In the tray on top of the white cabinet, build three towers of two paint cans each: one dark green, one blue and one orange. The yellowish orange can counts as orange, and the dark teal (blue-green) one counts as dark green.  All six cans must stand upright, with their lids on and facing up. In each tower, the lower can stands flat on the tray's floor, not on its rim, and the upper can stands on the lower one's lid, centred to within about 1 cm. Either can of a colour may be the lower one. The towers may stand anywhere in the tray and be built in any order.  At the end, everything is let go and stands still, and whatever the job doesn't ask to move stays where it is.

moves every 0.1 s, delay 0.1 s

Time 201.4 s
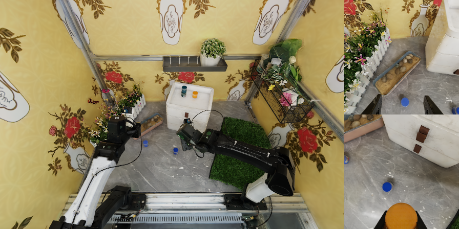C550 R520672354483579559597502525032 L450652366512549586599500486051

R528411568548505512490
R530410567548505511490
R531411570547505511490
R531413570547504510490
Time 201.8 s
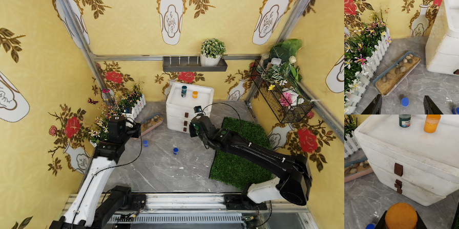C550 R529657373482550584598499521032 L450652366512549586599500486051

R526425566541502509490
R517437562536500508490
R505456550526498506490
R499468540519497505490
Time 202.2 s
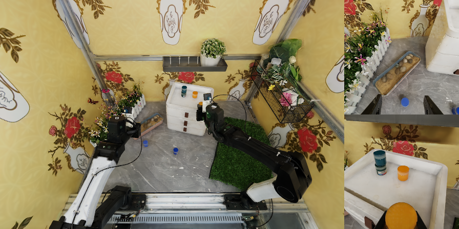C550 R539646394486523596599497515032 L450652366512549586599500486051

R497466526516497505490
R497459518515498507490
R500455511515499507490
R502457507514499507490
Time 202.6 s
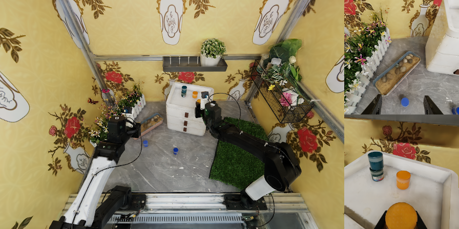C550 R538648401483520597598495518032 L450652366512549586599500486051

R504461506512500506490
R505464505511501506490
R505465505511501505490
R504465505511501505490
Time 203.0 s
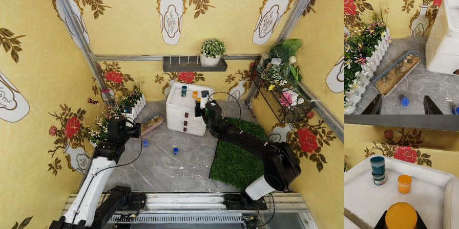C550 R537647402482518597598496519032 L450652366512549586599500486051

R504467504510501505490
R503474502508500504490
R501484500505500503490
R501492499
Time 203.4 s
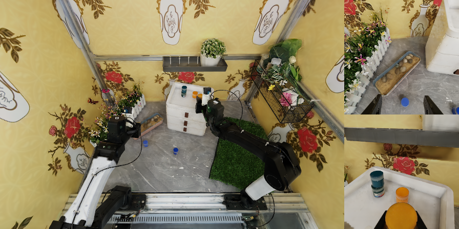C550 R538640403482510598598498518032 L450652366512549586599500486051

R500496499
R500497498
R501498498
R501499498
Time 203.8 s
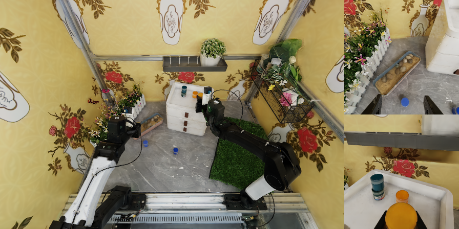C550 R538639403482508598598499518032 L450652366512549586599500486051

R501499499
hold
hold
hold
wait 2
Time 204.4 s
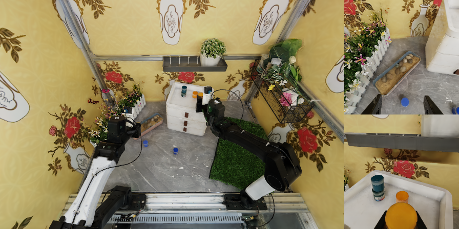C550 R538638403482507598598499518032 L450652366512549586599500486051

R500502500
R500502500
R499502508
R497502516
R495503526
R491510534
R489519538497500498490
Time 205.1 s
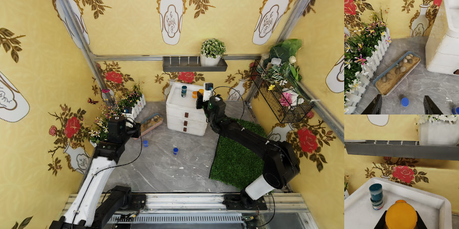C550 R539634407482504598598500518032 L450652366512549586599500486051

R489521538496499498490
R490521537497499498490
R490521537497499498490
R491525530497499498490
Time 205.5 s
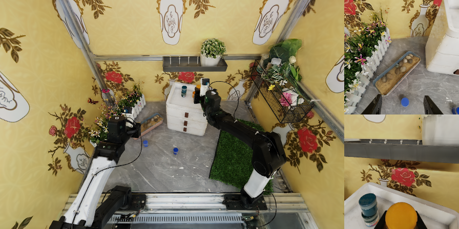C550 R537635419483505598599500517032 L450652366512549586599500486051

R491530524497499498490
R493531514497499498490
R494526510
R496519507
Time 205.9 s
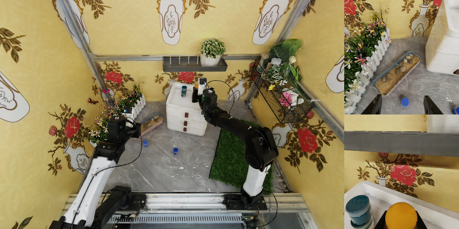C550 R535641424482507598598500518032 L450652366512549586599500486051

R497518506
R497520506
R497522506
R497524505497500498490
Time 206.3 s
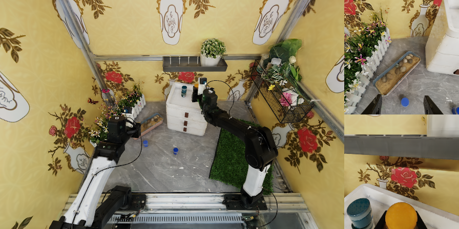C550 R535639424482505598598500518032 L450652366512549586599500486051

R497524505497500498490
R497524505497500498490
R498523505497500498490
R498517503497500498490
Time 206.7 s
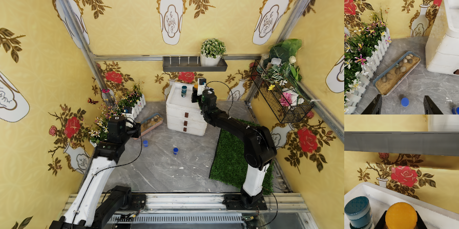C550 R535643425482506598598500518032 L450652366512549586599500486051

R500506501
R500498499
R500497499
R500498499
R500498499
R500498499
R500498499
R500498499
R500498499
R501498499
R500498499
R500498499500500500521
R500498499500500500521
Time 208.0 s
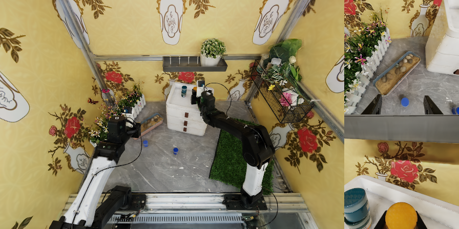C550 R534646426482508598598499518033 L450652366512549586599500486051

R501498499500500500519
R501498499
R500498499
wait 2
R501489497
R501479494
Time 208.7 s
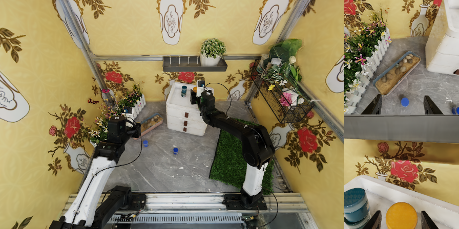C550 R534646426482508598598499518052 L450652366512549586599500486051

R501460485
R500442478500499500500
R495439457498495497500
R487447438495490494500
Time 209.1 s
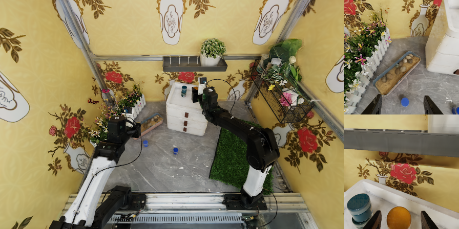C550 R536637422482510598598499518052 L450652366512549586599500486051

R479486425490487491500
R475522424487485489500
R474562431482485487500
R473582439480485485500
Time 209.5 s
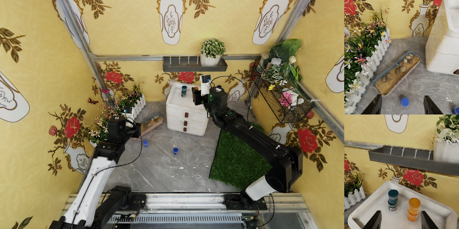C550 R531624398470513595595495531052 L450652366512549586599500486051

R475584444481485486500
R477577445483484488500
R480572447484484490500
R480570449484484491500
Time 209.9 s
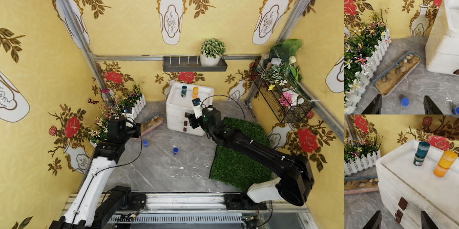C550 R523650378459536584587490547052 L450652366512549586599500486051

R481574451483484492500
R481577452482483491500
R482579454481484492500
R482579456481484492500
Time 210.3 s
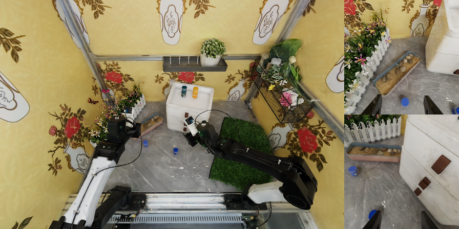C550 R519672363451554569577490563052 L450652366512549586599500486051

R483577464482486492500
R484574471483487493500
R485558482488491496500
R485545490492493499500
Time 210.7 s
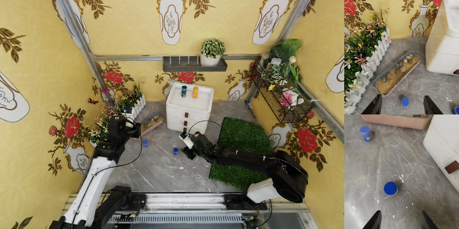C550 R516696352449570550567495574052 L450652366512549586599500486051

R486529495496496501500
R487520498498497502500
R490512498499498502500
R492509498
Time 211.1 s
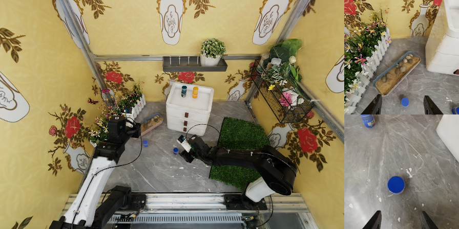C550 R514703351448572546565498576052 L450652366512549586599500486051

R495510497
R496511496
R497512495497499499500
R497512495497499499500
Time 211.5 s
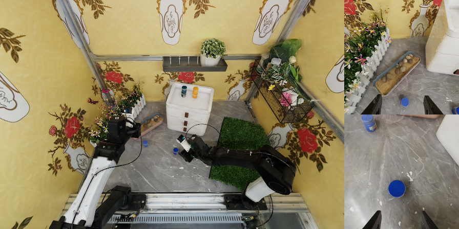C550 R513703351447571546564499577052 L450652366512549586599500486051

R498511496497499499500
R499506497
R499502499
hold
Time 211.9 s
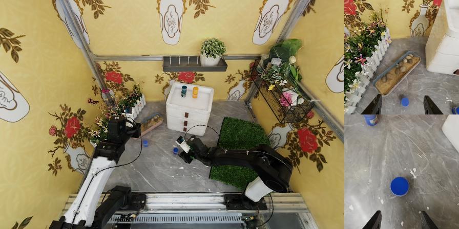C550 R512706350447573544563500577052 L450652366512549586599500486051

hold
hold
hold
R493507504500500500510
R487514509500499500510
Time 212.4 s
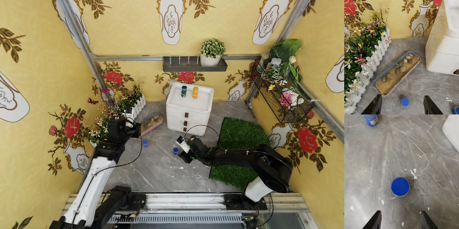C550 R512706350447572544563500577054 L450652366512549586599500486051

R480520513501499500505
R474516518
R473506520504499504500
R475501520504500504500
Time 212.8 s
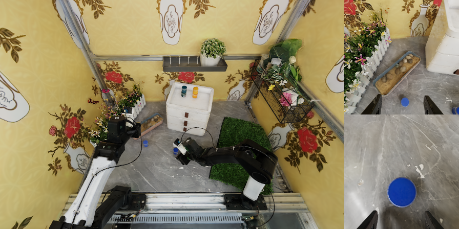C550 R508717352449576541563500578062 L450652366512549586599500486051

R481496516504500504500
R486495513504500503500
R491494509503500502500
R493494507
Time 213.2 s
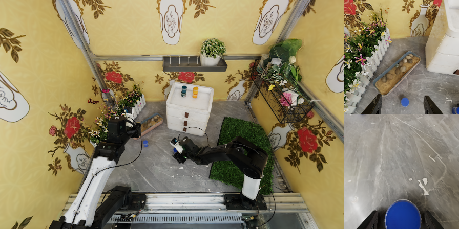C550 R504719355448574542563500578062 L450652366512549586599500486051

R494494506
R495494506
R495494506
R495494506
R496495505
